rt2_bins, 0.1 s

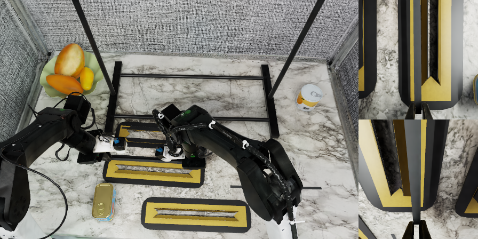R 292 -86 48, -1 -16 -99, 100 -8 0, 7. L 308 196 47, -3 -41 -91, -100 6 1, 7. Camera -42 -30 893, 50 0 -87, 1 -100 0

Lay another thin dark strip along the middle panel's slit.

0 128 127 125 128 128 128 246 128 128 124 128 128 128 246
